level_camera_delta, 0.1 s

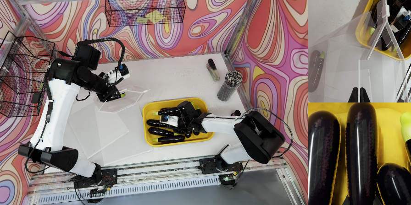R 61 846 347, -61 77 20, 15 -13 98, 24. L -167 560 373, 41 88 24, 51 -1 -86, 1. Camera 865, -2 86 50, 100 3 0

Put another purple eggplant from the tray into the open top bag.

R501502497499499499487 L500500500500500500499
